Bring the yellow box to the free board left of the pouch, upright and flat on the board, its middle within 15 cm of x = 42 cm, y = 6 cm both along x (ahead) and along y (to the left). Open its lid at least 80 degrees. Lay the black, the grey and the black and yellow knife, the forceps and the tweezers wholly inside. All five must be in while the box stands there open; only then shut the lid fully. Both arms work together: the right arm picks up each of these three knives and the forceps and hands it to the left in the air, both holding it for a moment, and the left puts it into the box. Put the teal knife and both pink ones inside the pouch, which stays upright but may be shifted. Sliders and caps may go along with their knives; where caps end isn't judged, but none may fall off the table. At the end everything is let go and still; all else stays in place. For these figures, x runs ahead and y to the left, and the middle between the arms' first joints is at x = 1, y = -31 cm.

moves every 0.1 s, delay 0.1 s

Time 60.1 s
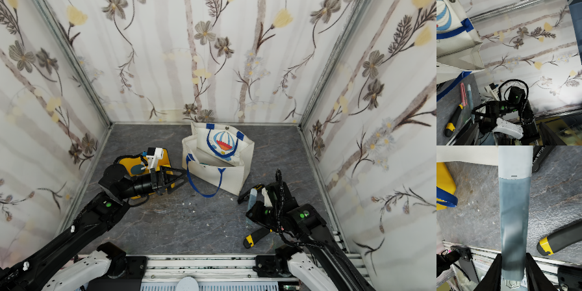C551 R529687316446578531578561485027 L478644331597497526504403475073

R429397510531484547490 L496465495513499491500
R431391511531484547490 L496468496512499492500
R434389511530485547490 L496470496511499493500
R439395513527486545490 L496473496510499494500
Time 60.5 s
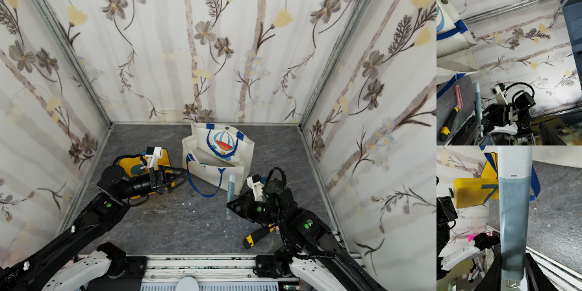C551 R511667318419548534553584510027 L478642331596494526501404472073

R444401513525487543490 L497478496509499495500
R451412512522488538490 L498483498506499497500
R457417508520489535490 L499489500504499498500
R467435505516491527490 L500494501
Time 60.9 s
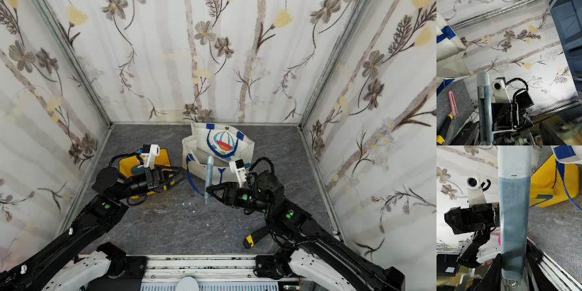C551 R492650324405514528522594527027 L477636330596488526497406465073

R476450502512493520490
R488455498511495516490
R494458495510497513490
R498459494510497512490
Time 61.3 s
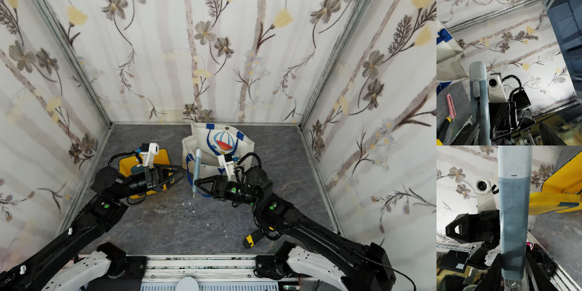C551 R486647326403505525513595530027 L477635330595487526497407464073

R499462494509498511490 L501502500
R499464495509498510490 L501502500
R500466495508498509490 L501502500
R500469495507498508490 L501502500
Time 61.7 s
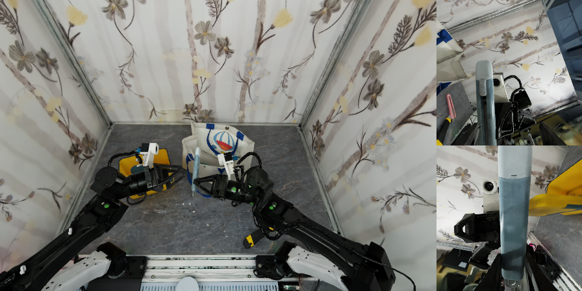C551 R486644326403502524510594532027 L477635330595486527497407464073

R500475496506499506490 L500502500
R500486497504499504490 L501502500
R501494498 L501502500
L500502500
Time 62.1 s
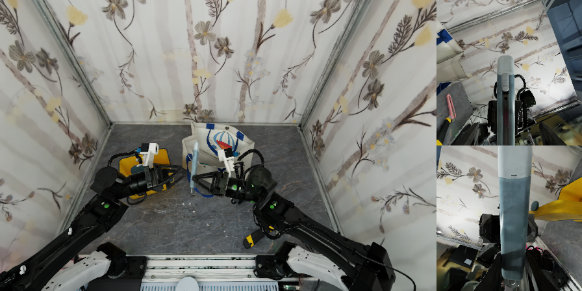C551 R485637325403495522503593537027 L477635330595486527497407464073

L500502500
R501502500
R501503501
R500503501
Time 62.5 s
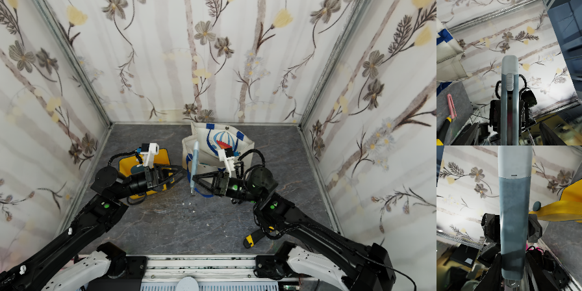C551 R485636325403494522502592538027 L477636330595487527497407464073

R500503501
R500503501
R500503501
R500503501
R500503501
R500503501 L506496504500499500500
R500503500 L512492509500497500500
R500503500 L520490511
R500503500 L523489511501497499500
R500503500 L522495510
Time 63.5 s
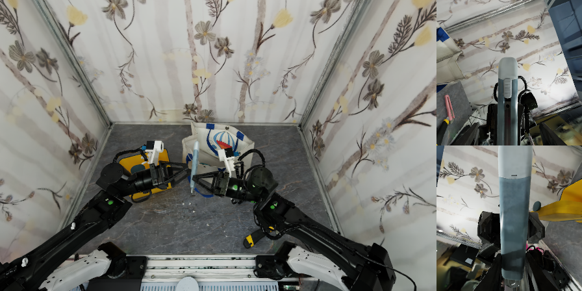C551 R485636325403494522503592538027 L482634331596488526498407464073

R500503500 L520499509501498499500
R500502500 L513500506
R500502500 L509497504502499498500
L503494502503499498489
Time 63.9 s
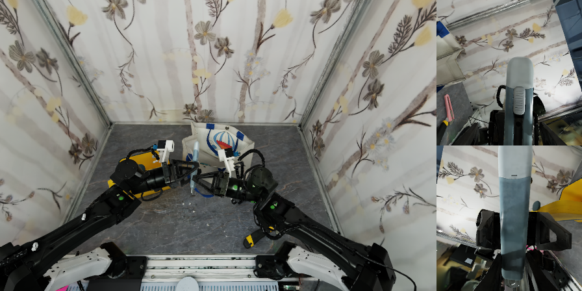C551 R485637325403494522503593538027 L489637333596490526500406467073

L501493501503500498489
L500493500503500498460
L500492500503500498460
L500492500503500497460
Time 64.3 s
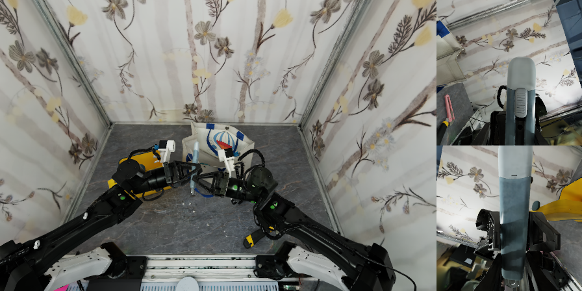C551 R485637325403495522504593537027 L489636333596490526499406466037

R500497500 L500496501502499498472
R500497500 L500496501502499498472
R500497500 L500496501501499498472
R500497499 L500497501
R500497499 L500496501
